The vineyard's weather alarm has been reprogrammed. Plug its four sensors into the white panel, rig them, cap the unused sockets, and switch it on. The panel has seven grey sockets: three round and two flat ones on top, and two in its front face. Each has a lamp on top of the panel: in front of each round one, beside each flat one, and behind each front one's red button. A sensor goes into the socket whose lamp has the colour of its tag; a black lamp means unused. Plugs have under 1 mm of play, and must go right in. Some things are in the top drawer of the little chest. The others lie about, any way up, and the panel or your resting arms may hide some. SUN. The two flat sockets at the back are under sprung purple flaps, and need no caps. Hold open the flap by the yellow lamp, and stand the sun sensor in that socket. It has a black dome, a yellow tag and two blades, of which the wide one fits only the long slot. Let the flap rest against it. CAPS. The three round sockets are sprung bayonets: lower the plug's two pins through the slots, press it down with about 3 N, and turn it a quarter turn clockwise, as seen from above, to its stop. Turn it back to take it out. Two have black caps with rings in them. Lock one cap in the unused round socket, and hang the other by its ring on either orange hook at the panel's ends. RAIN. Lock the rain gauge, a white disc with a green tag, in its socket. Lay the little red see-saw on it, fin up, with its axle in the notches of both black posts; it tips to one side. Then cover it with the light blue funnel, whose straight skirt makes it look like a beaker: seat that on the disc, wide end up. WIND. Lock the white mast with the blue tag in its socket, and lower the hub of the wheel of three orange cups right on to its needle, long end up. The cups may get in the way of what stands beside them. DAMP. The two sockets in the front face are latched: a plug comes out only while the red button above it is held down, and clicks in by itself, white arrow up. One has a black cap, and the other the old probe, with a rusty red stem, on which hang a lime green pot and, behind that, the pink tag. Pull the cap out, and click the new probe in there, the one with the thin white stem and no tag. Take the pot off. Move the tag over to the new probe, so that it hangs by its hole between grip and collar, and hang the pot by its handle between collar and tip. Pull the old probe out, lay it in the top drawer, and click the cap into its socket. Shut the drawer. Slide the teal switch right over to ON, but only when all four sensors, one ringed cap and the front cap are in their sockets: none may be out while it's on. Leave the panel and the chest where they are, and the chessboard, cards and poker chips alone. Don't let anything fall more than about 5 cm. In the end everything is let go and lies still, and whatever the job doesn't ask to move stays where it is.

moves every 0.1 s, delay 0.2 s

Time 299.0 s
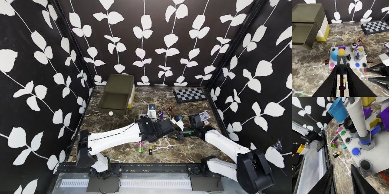C551 R538692325413549506537557574042 L507657337499566575600502499022

R493491503500517495500 L483480510495506499490
R491491502502518495500 L479480512496506498490
R487490497504517495500 L476474516496505496490
R487488499506520495500 L472473518497506495490
R488488502506523495500 L472476518497507495490
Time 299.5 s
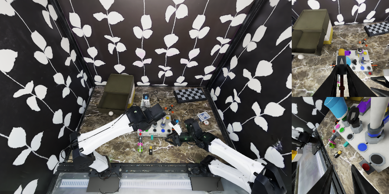C551 R534692319422560516554552566043 L498649345497570572600506498022

R489488505506523496500 L474482516498507495490
R490485507506524497500 L475487516498508495490
R489482508507524497500 L476490517499509494490
R487478507507523498500 L476492519499509493490
R486477506507523499500 L476497519500509494490
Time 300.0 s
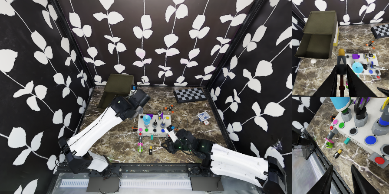C551 R529694313435569530570540559043 L483645353496574568600506500022

R488479505507524499500 L478501520500510494490
R488481503506523498500 L478504520501510494490
R492479507505519501500 L490498515503510493490
R492483506505519501500 L491496516504510493490
R492488503505519500500 L488495519505510493490
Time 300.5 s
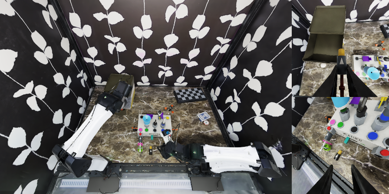C551 R524694309451574546584527547043 L466648361495578562600506500022

R487492496505519498500 L478498523504508493490
R490489500504516501500 L486496519505508494490
R491492501505517501500 L489497520505509495490
R491496500505517500500 L487500523504510495490
R486503495505518498500 L478505528503509495490
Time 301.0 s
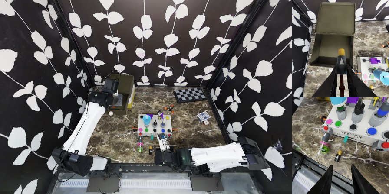C551 R520696306465575556592517534043 L455651366497580560600504499022

R490499498504514500500 L486502524504508496490
R492504497505516499500 L494505527505509496490
R490509496505517498500 L498508531507510495490
R487513493505517497500 L496511533507508495490
R489518493505517496500 L499521532507507496490
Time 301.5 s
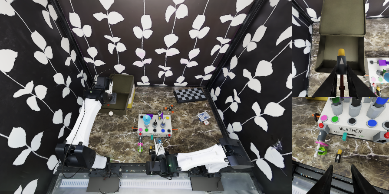C551 R516702303480575563598509520043 L445656372499583556600504497022

R491516494506518496500 L508526530508507496490
R489516493506518496500 L512527529509507496490
R494508496505513497500 L511514525509506495490
R501497501504509499500 L510509522511505495490
R505488504504505500500 L509506518511505495490
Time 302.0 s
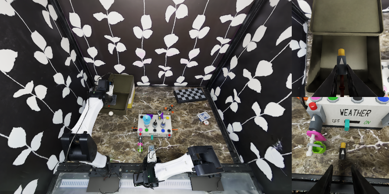C551 R510715298499573568600499502043 L443670379500585553600503495022

R502486504503503501500 L509509514510505496490
R499487504503502501500 L509506513510505496490
R498487504503502501500 L509501514510505496490
R498489503 L508497513510505496490
R500492503 L508495513510505496490
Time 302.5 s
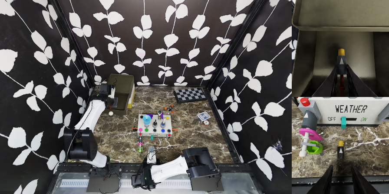C551 R511715298503572569600498497043 L443678380500584554600503495022

R502496502 L508497512509505496490
R501498501 L508498511509504496490
L508498510508504496490
L508501508507504496490
L507501506506504496490
